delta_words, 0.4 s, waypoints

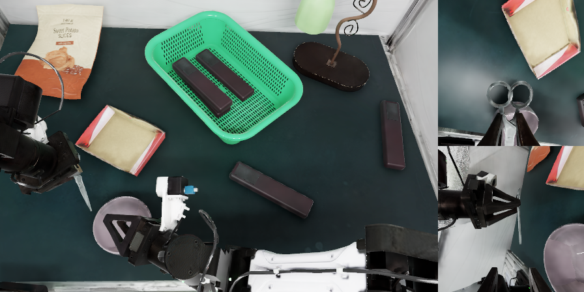R -146 570 149, -86 20 48, 33 92 21, 33. L -250 588 248, 19 96 21, 82 -27 51, 17. Camera 728, 4 88 47, 100 -5 0

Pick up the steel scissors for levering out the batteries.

R left 6 away 10 tipaway 1 close 1 L right 21 up 23 away 7 tipaway 3 ccw 1 tipright 4 close 17
